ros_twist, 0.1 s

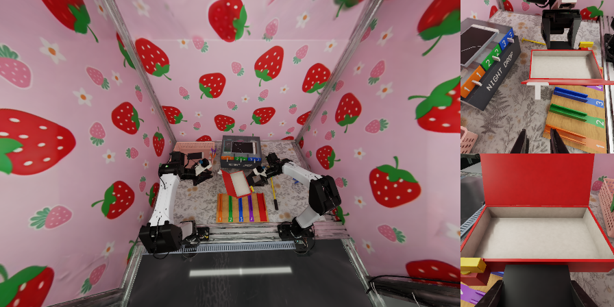R 248 -52 176, -23 91 -34, 97 25 0, 60. L 242 188 272, 24 -81 -54, -96 -27 -2, 22. Camera -119 87 893, 63 -2 -77, -3 -100 0

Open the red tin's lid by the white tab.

right_twist: {linear: {x: 0.000, y: 0.000, z: 0.000}, angular: {x: 0.00, y: 0.00, z: 0.00}}
right_gripper: {position: 0.019}
left_twist: {linear: {x: 0.002, y: 0.000, z: 0.007}, angular: {x: 0.00, y: 0.00, z: 0.00}}
left_gripper: {position: 0.022}
